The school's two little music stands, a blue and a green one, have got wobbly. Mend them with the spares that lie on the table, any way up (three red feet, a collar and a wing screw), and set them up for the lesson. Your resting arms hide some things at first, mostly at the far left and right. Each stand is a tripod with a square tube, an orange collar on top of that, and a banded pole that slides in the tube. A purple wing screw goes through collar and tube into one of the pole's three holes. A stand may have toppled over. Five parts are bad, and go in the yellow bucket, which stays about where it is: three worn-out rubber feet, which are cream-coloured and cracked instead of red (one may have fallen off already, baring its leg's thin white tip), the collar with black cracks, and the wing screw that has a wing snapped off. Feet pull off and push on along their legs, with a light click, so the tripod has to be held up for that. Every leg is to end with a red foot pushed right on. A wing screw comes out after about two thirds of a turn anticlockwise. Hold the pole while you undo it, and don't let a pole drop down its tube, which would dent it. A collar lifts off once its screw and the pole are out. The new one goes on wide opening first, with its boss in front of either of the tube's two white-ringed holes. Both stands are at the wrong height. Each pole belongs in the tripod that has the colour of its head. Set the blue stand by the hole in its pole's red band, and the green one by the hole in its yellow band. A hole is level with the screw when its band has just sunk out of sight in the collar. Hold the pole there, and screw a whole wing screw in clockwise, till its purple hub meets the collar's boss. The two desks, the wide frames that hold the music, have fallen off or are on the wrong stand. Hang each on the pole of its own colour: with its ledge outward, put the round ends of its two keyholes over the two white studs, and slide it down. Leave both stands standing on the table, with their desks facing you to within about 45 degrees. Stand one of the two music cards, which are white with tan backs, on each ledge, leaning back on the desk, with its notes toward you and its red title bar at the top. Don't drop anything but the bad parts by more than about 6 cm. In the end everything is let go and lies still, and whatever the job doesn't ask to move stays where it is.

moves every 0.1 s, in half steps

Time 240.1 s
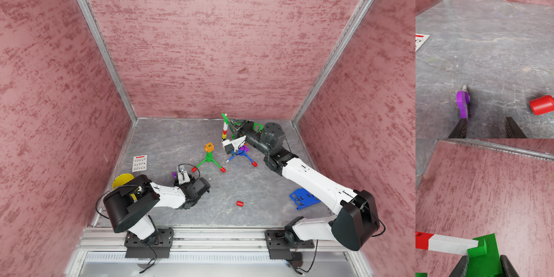C551 R524629377429504570485402490032 L469704351466546582593501537038

L460528484505480507500
L462522485505482507500
L464518487505484507500
L465516488505484507500
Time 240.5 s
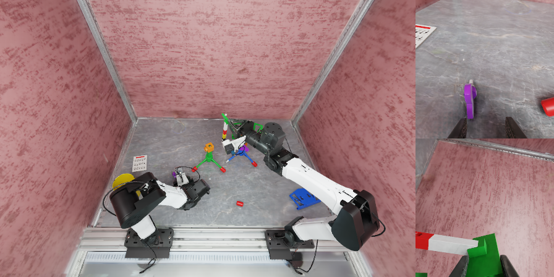C551 R524629377429504570485402490032 L467707350463546581590498543038

L464518487504484509500
L464518487504486509500
L468512489503488510500
L471504491504490512500
